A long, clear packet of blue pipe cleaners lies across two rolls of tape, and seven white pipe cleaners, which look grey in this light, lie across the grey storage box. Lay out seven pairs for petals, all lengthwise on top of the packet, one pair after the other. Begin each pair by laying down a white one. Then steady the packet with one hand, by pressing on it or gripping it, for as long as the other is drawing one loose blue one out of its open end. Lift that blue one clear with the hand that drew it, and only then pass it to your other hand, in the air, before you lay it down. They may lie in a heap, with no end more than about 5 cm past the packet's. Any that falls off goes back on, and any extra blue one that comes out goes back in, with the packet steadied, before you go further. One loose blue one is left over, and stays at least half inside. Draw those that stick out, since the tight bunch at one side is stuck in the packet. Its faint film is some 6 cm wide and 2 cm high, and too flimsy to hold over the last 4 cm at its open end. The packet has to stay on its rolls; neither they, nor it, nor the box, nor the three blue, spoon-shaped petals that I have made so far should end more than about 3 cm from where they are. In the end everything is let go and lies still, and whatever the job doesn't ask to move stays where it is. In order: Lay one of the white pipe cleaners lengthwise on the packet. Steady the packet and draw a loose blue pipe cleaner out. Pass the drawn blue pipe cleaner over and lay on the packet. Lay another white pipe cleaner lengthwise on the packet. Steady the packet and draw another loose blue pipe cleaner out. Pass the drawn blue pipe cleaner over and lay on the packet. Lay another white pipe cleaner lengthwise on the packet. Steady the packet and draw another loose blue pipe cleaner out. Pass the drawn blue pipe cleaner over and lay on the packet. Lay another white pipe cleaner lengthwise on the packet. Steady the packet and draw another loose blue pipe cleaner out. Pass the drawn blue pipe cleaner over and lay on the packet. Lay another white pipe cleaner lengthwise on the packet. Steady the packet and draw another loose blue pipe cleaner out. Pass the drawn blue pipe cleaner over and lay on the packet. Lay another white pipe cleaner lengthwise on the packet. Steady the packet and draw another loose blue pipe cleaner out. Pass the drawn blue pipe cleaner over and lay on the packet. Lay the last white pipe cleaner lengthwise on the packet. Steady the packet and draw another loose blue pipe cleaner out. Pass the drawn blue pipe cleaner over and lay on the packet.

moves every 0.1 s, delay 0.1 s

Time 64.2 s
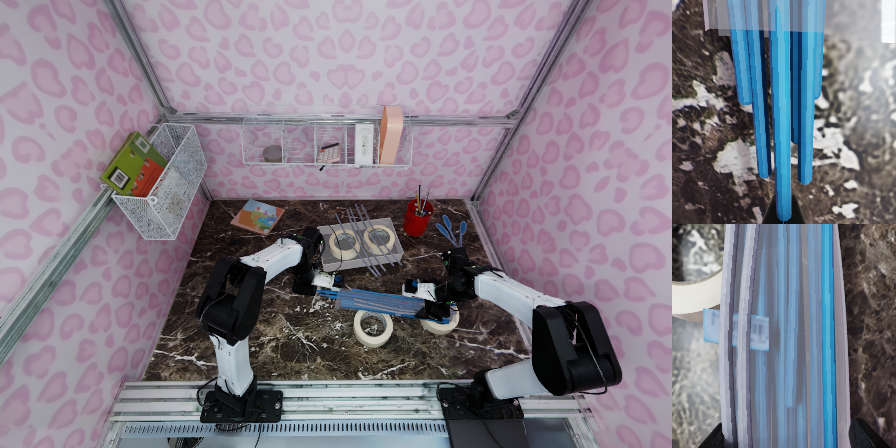C550 R561707339450586508516500599063 L480711352514599496484498401001

L500493501499501498499
L493493501496501499499
L488495501494502499499
L478496501492503500499
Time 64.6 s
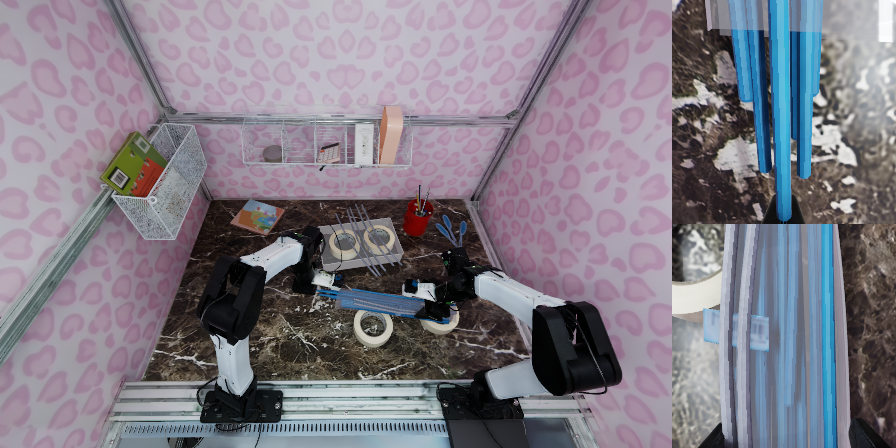C550 R561707339450586508516500599063 L479710353513599494484496401001

L469496502491502499499
L461496502491502499499
L458497501490503500499
L457498500490503500499
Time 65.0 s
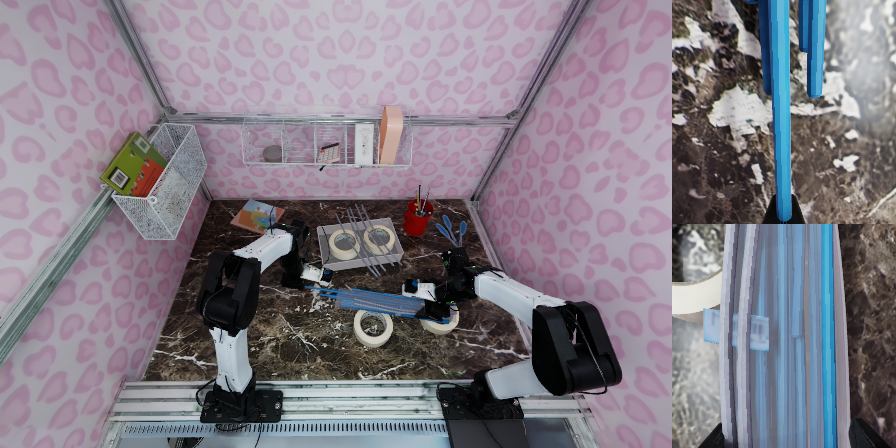C550 R561707339450586508516500599063 L469709355513598487484489402001

L457499499489504500499
L456499498489504500499
L455499497489504501499
L455499497489504501499
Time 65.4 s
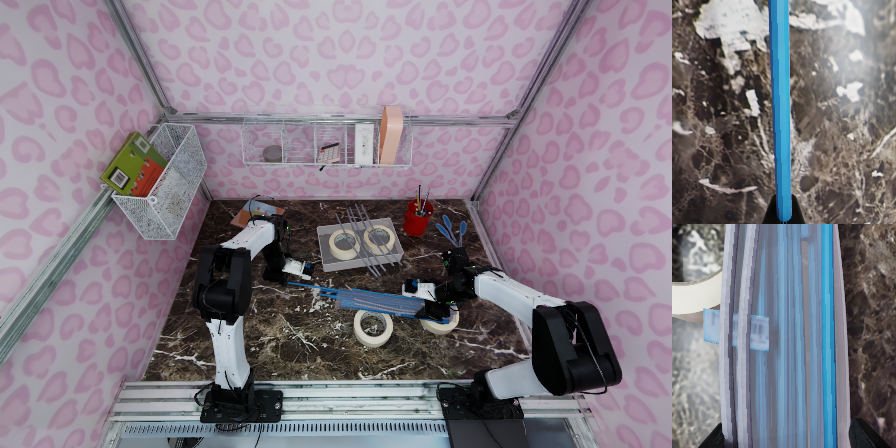C550 R561707339450586508516500599063 L456709358513597480485482403001

L454499497489504502499
L454500498492504501499
L453500498494504501499
L453500496495504501499
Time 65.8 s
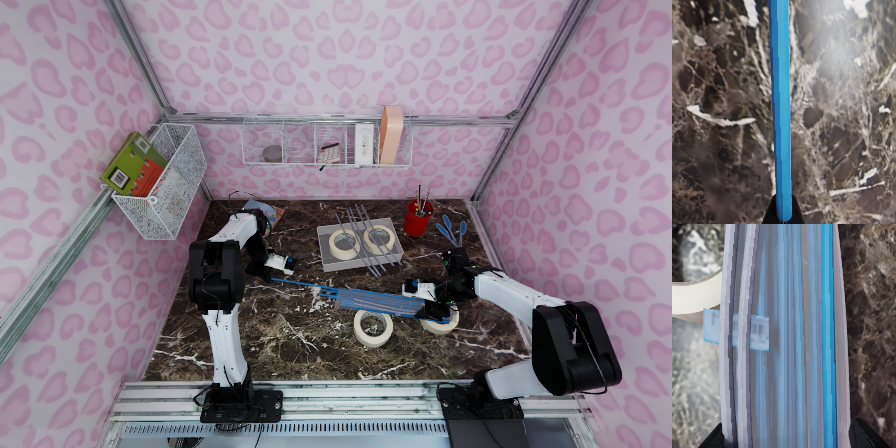C550 R561707339450586508516500599063 L442709362513596474485476404001

L453499497495504501499
L454500496495503501499
L455500496495503500499
L460498495495503500500
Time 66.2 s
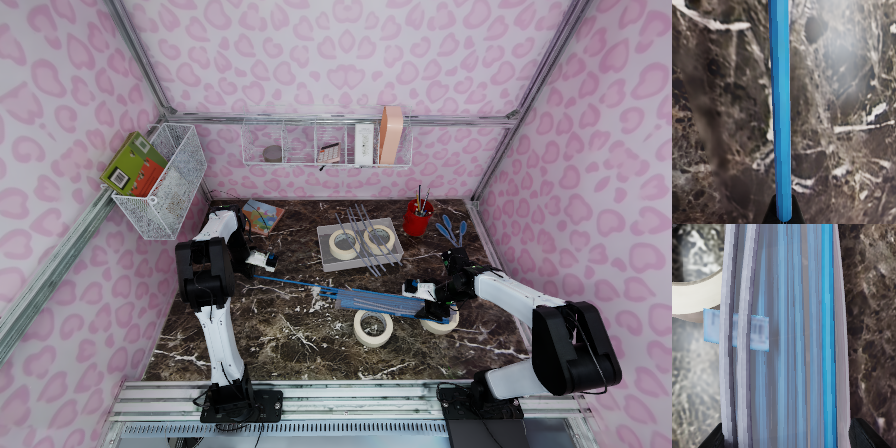C550 R561707339450586508516500599063 L425708364513596474485476404001

L465496494495502500499
L480485492497502499499
L493474490499501498499
L505466495501502499499
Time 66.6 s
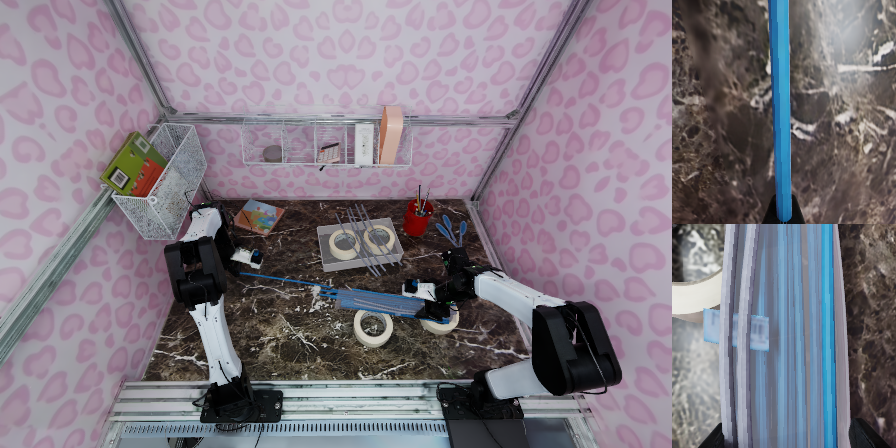C550 R561707339450586508516500599063 L417706366513596475486477404001

L511458502505502499499
L520454510508501499499
L528454513508501498499
L525467506505500498499
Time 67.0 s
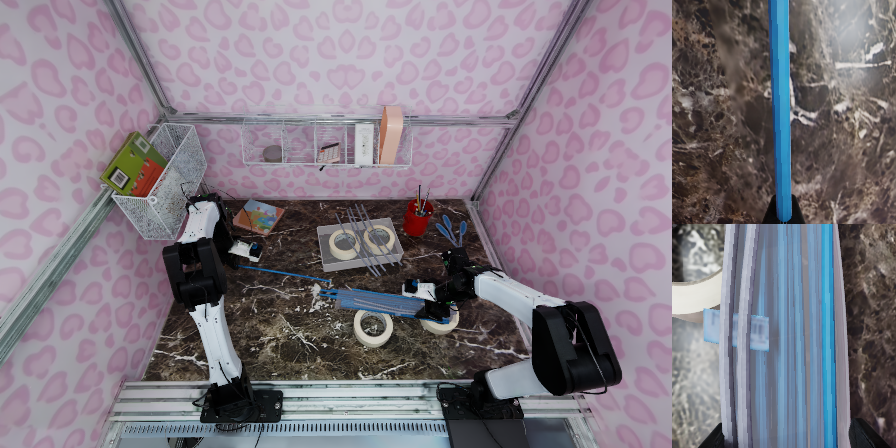C550 R561707339450586508516500599063 L419698369512597480484483403001

L516480498
L506489491498498498499
L502490491
L501490492
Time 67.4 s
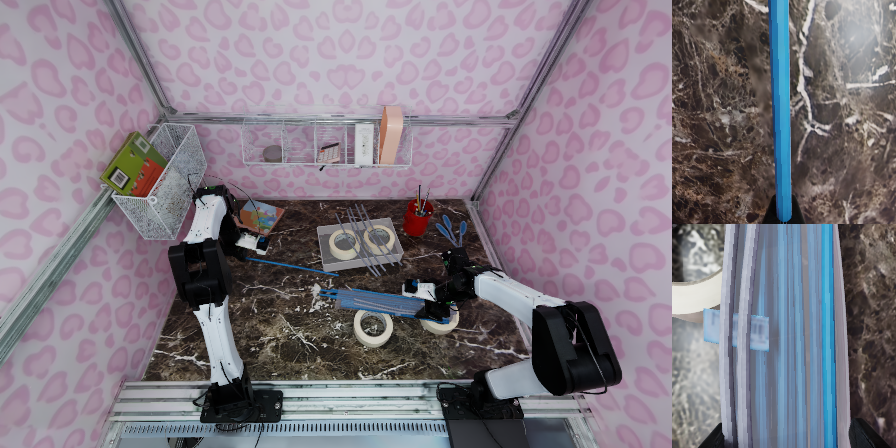C550 R561707339450586508516500599063 L424694372513598483482485403001

L501491494
L501491495
L500492497
L499494498
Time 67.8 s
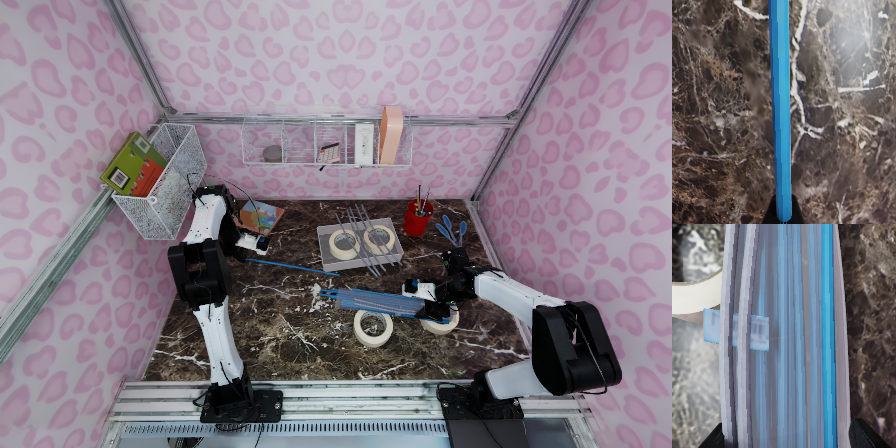C550 R561707339450586508516500599063 L425693371514597482483485403001

L499498499
hold
hold
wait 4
R500501499500499500527
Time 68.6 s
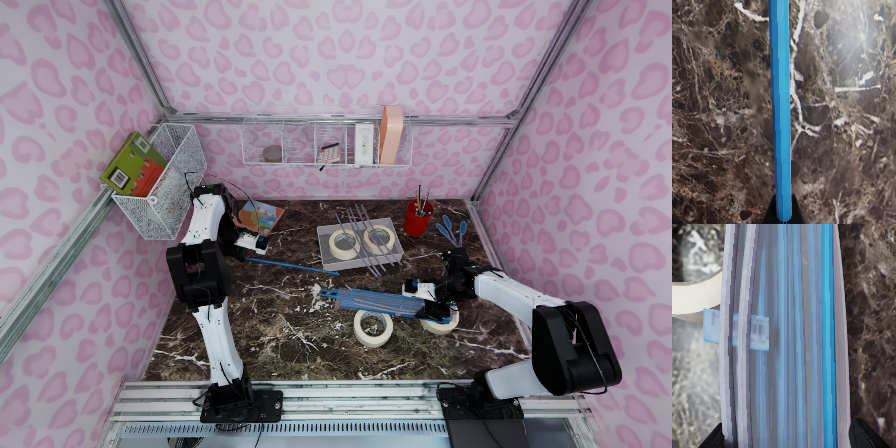C550 R561707339450586508516500599063 L425691370514597483483485403001

R500501499500499500527
R499498500501499501516
R496492504504499502500
R496491506504499503500
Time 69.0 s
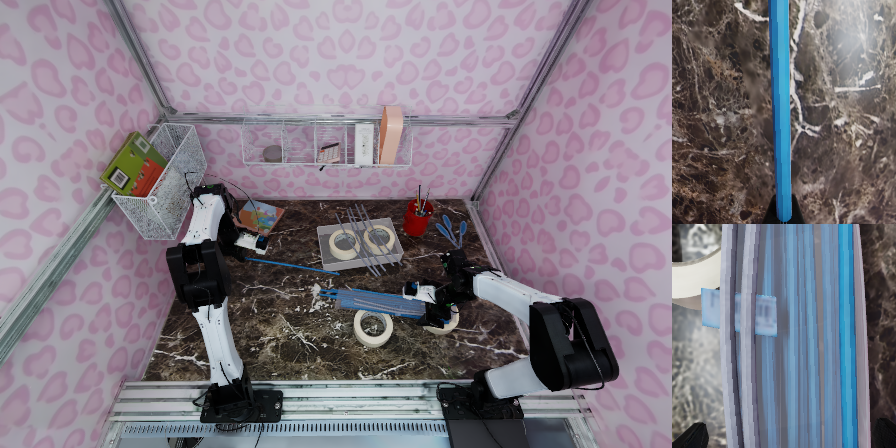C550 R562710337453588505517504598089 L425691370514597483483485403001

R496491506504499503500
R496485505504499503500 L507501502503499500500
R496479505504499502500 L514501504505498500500
R496469504503499502500 L527501502507497500500
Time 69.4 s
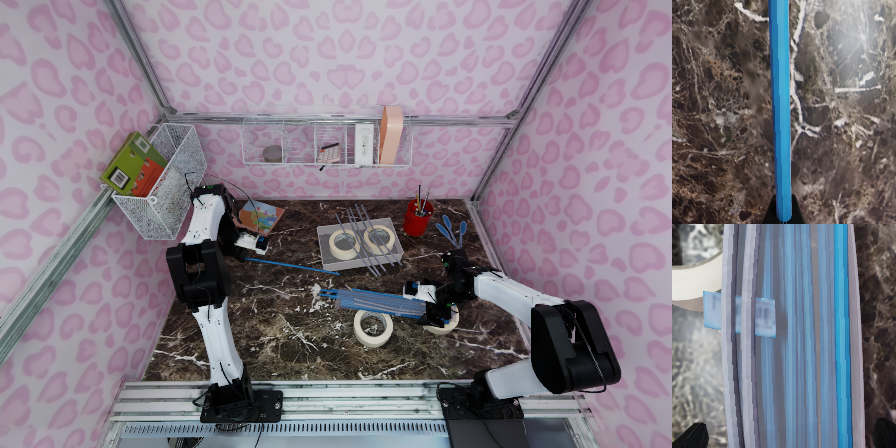C550 R562707338453588507517501599089 L425692369515597483485485402001

R496461504 L537498503508497500500
R498465506 L547497502508498499500
R499472507 L549497502508498499500
R500479508497499502500 L548499501507497499500
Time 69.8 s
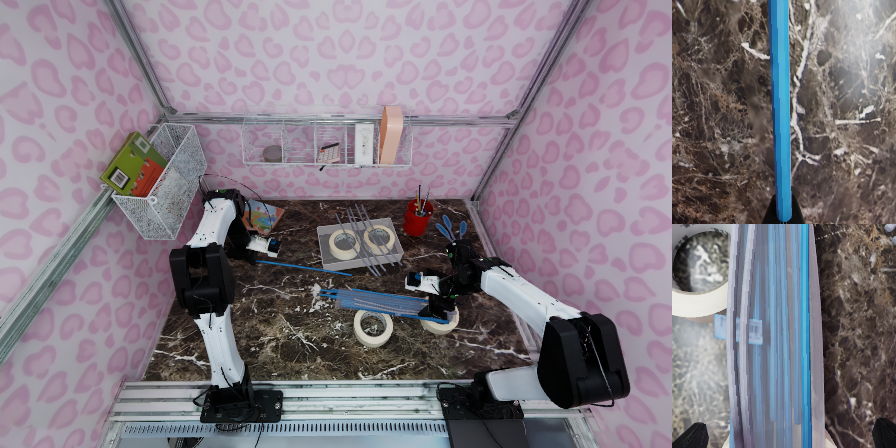C550 R562697341452587510517498598089 L436692368515598487486489402001

R500488505497499502500 L533500503505497499500
R500495511497498502500 L533500503505497499500
R500500515497498501500 L536500501505497499500
R501499523 L543500497505498499500
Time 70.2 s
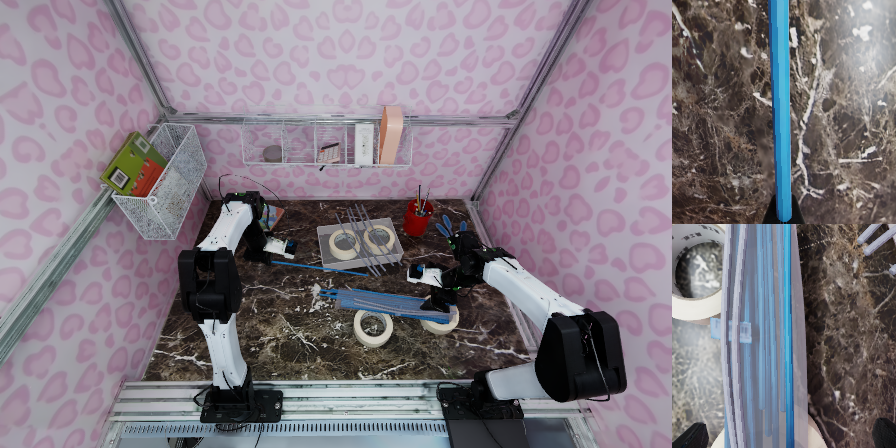C550 R563694343452587509518500598089 L447692367515598490487492401001

R500499518 L536498499505499499500
R499498510 L536498499505498499500
R498499503 L537499499505497499500
R497499502 L543500497505498499500
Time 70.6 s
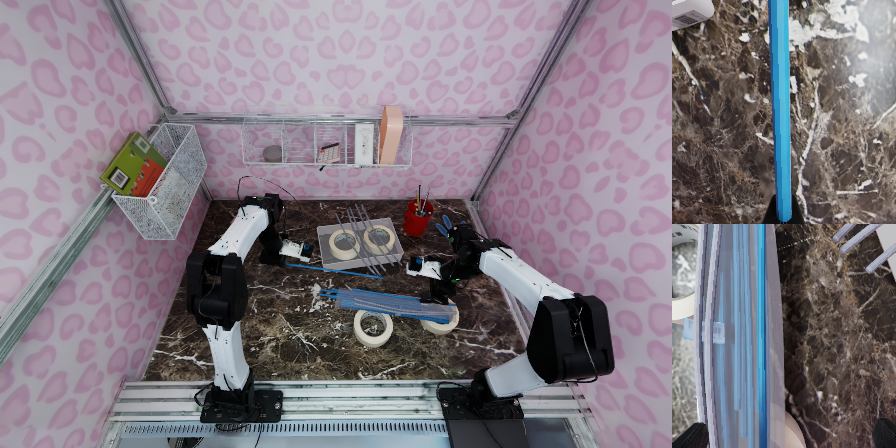C550 R564694348453588508518501598089 L459691365515599492487494401001

R498499503 L534500499504499499500
R497499503 L534499499504498499500
R498499503 L536499498503497499500
R498499502 L543499495503498499500
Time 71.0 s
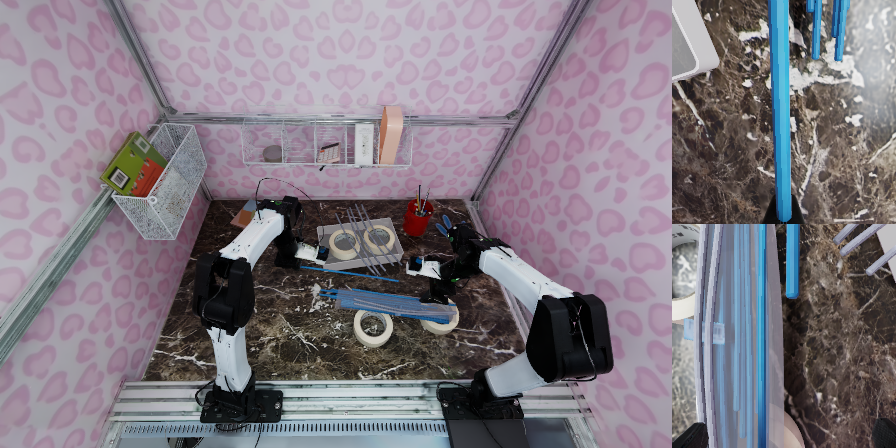C550 R563694348452587508517501599089 L470692363515599494487496401001

L535499496503499499500
L535499498503499500500
L536500500503498500500
L543500500503498500500
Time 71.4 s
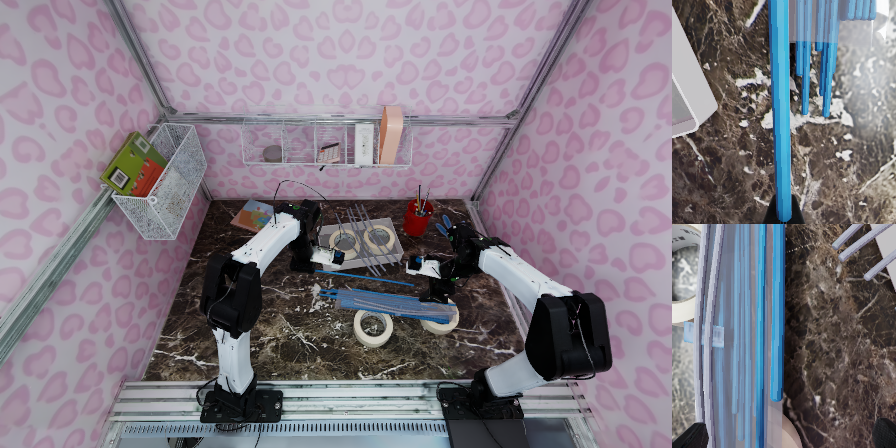C550 R563693349451587507516501599089 L481691359515599494487496401001

L550502498
L550506498
L544509498
L531508502501497502500
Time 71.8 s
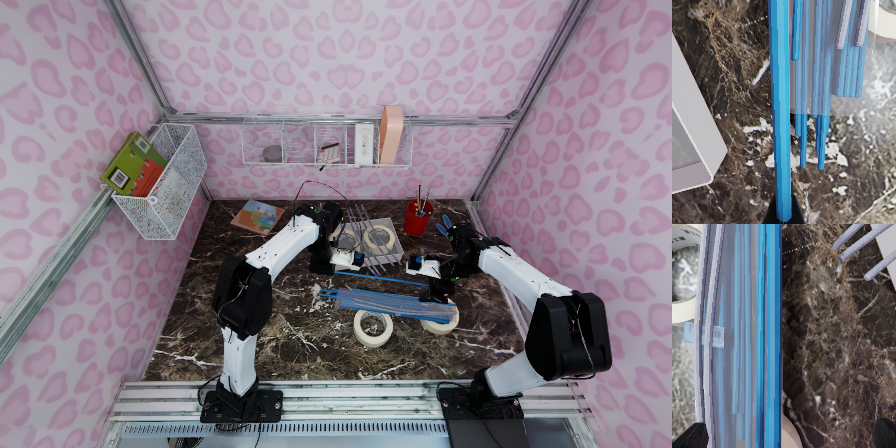C550 R563693349451587507516501599089 L495689357516599495486497401001

R500500500500500500460 L526507503501498502500
R500500500500500500460 L523507504501499502500
R500500500500500500475 L524508502501501502500
R500500500500500500494 L522509501
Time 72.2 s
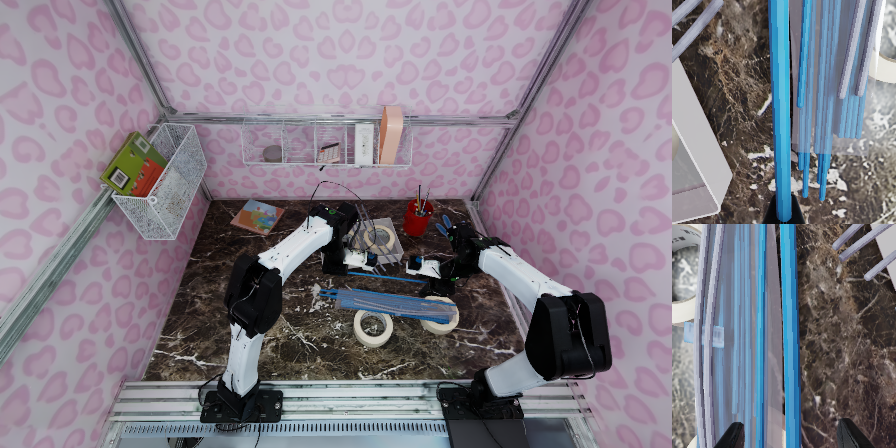C550 R563693349451587507516501599049 L503689357517598496487498401001

L519508501501501502500
L515508502502501501500
L514508503
L514508503
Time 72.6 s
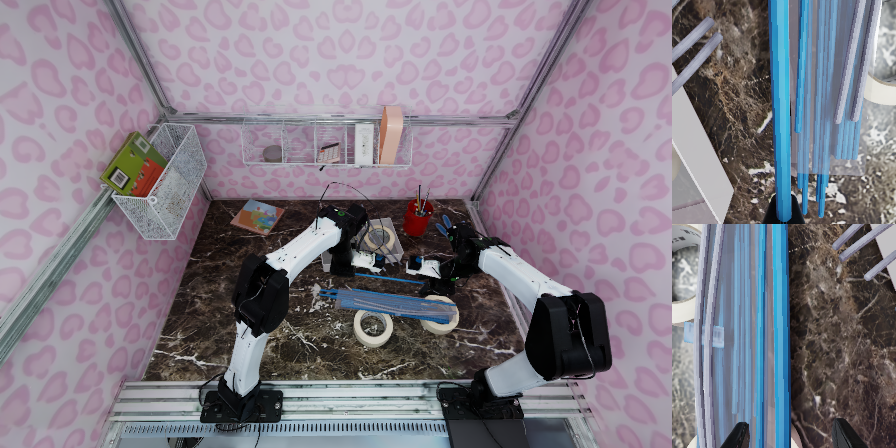C550 R563693349451587507516501599045 L508689356517598495486497401001

L515508504
L516508504502502501500
L512509504
L509509504
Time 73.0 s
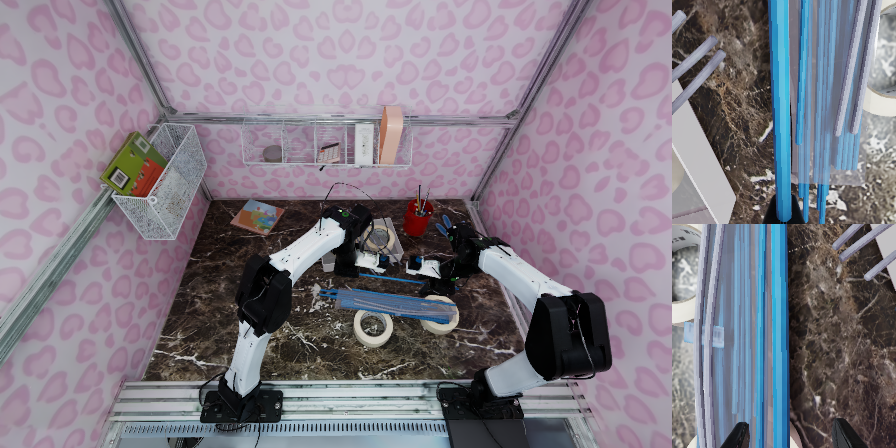C550 R563693349451587507516501599045 L511689356517598496485498401001

L506509503
L506509504
L506509504
L506509504
L505507503
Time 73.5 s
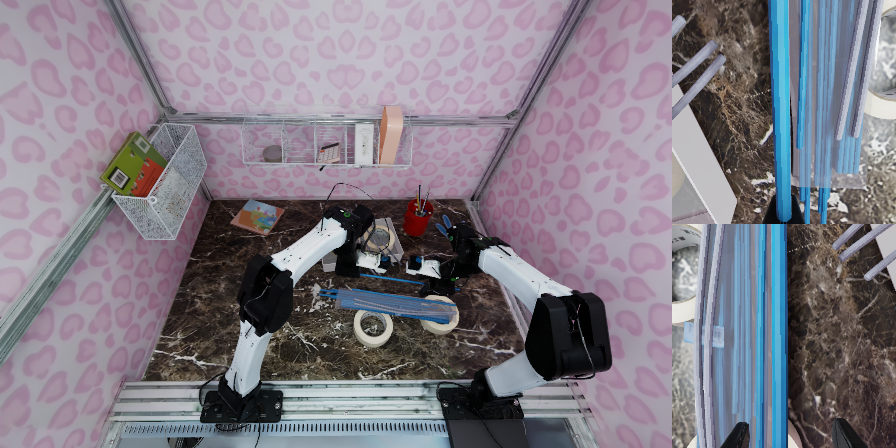C550 R563693349451587507516501599045 L512691355516599495484498401001

L504504504
L503500504
L502499503
L501500502
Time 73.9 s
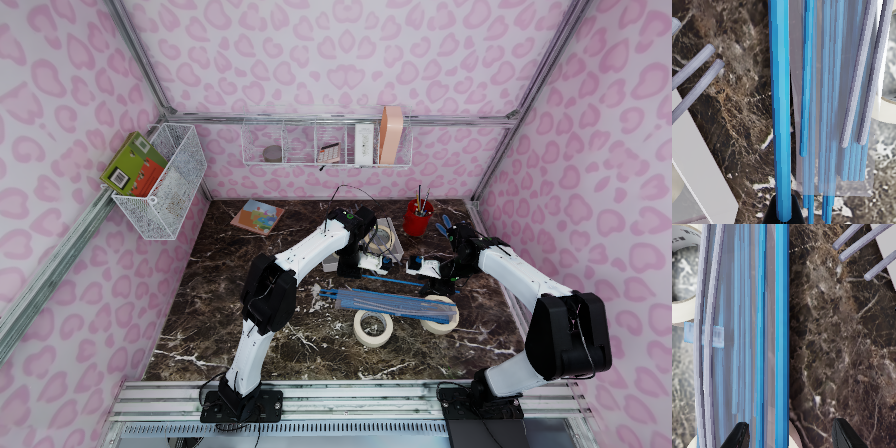C550 R563693349451587507516501599045 L513691356516599496484499401001

hold
hold
hold
R500500500500500500460
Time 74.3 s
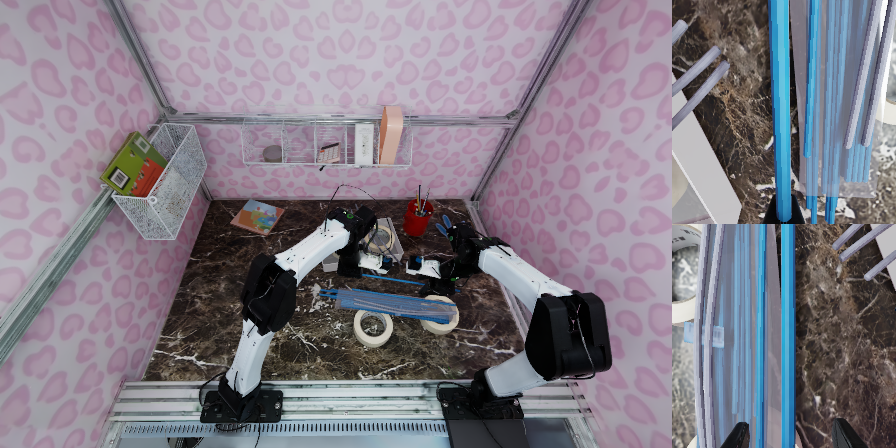C550 R563693349451587507516501599045 L513691357516599497484499401001

R500500500500500500460
R500500500500500500478
hold
hold
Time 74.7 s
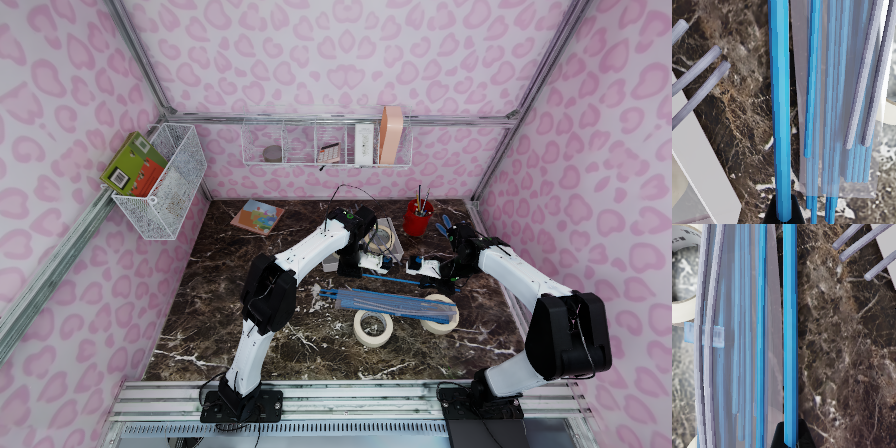C550 R563693349451587507516501599002 L513691357516599497484499401001

hold
hold
L500500499500500500517
L500500499500500501517
L500500499500500501513
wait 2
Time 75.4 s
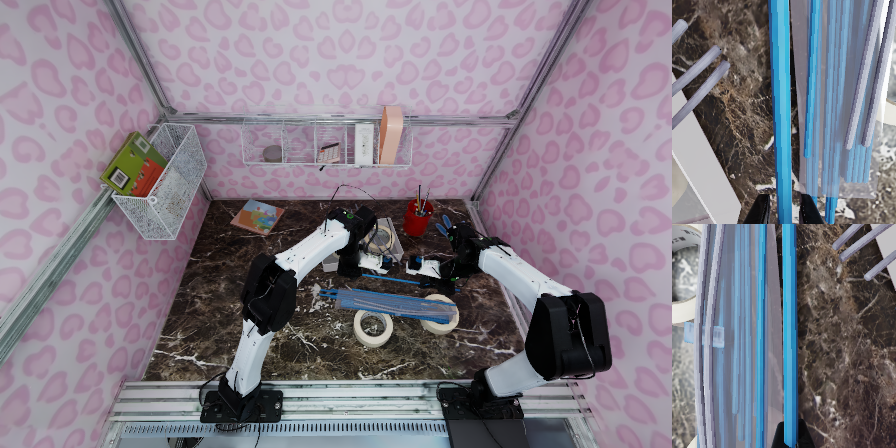C550 R563693349451587507516501599002 L513692356515599497484499401017

hold
R500502497 L485500501
R499503494 L470501502
R499505492 L456502503
R499505492 L464494505
R499505490 L466489506505500496500
R498505490 L466491501505502496500
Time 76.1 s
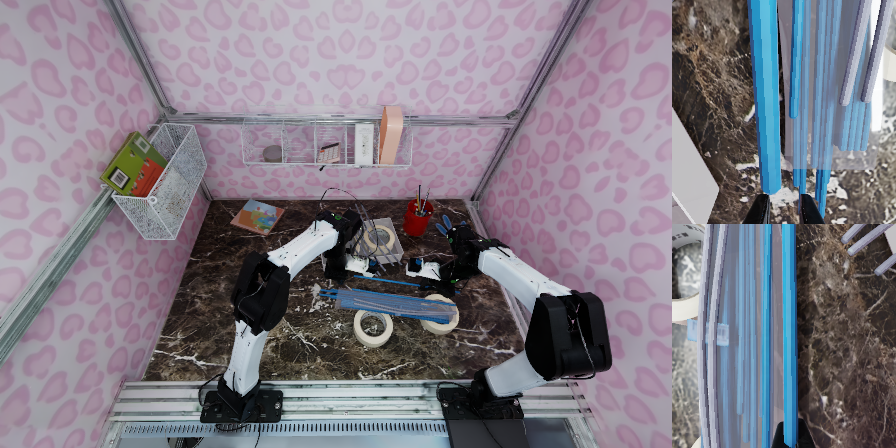C550 R563695347451587506516502599002 L501695357512599494486495401017

R498506487 L460497496504502497500
R498504491 L470496499504502497500
R497504492 L472496500504501497500
R497505494 L476496499504502497500
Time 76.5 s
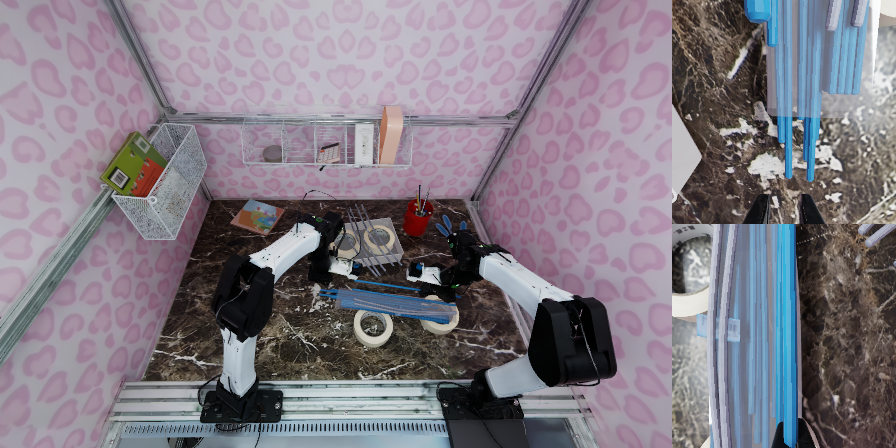C550 R563697345451587506516502599002 L491697354512599493485495401017

R497506493 L474498496503502497500
R498505494 L477496497504501497500
R498504495 L480496499504501497500
R498504495 L485495499504501497500
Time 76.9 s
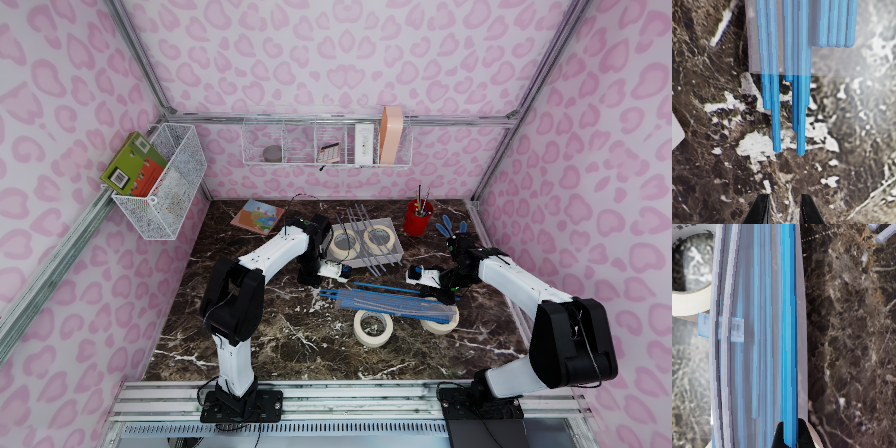C550 R563698344451587506516502599002 L483698353512599494485495401017

R498503495 L488495499503501497500
R498505495 L492494499503501498500
R498507495 L495493499503501498500
R498509495 L496493499503500498500
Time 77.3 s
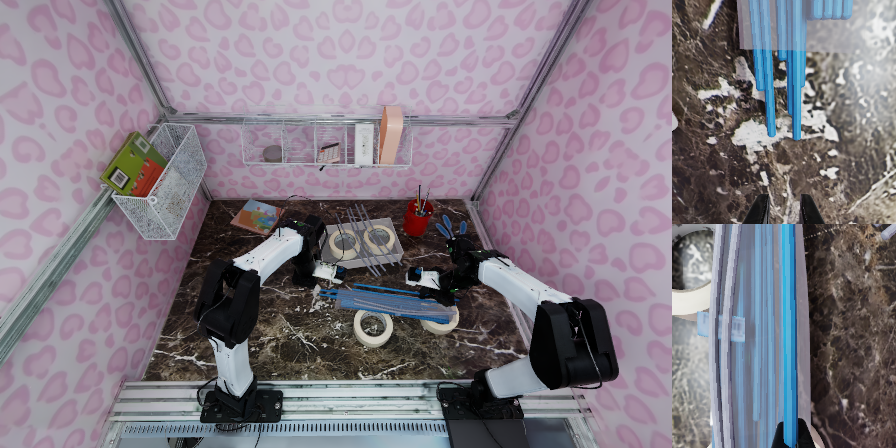C550 R563700343451587507516501599002 L481699353512599494484496401017

R498509496 L496493499502500498500
R498507497 L496493499502500498500
R498505497 L496493499502500498500
R498504497 L497494499
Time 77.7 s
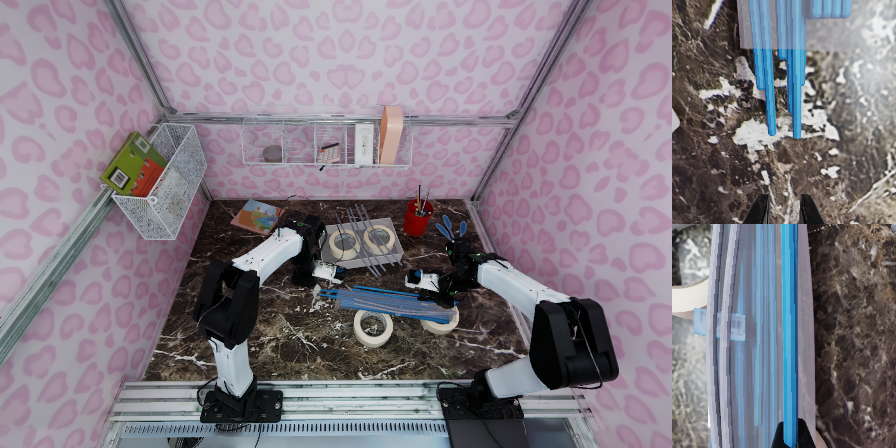C550 R563701343451587507516501599002 L480698353513599495483497401017

R498503496 L499496499
R498503496
R498503495
R499502496
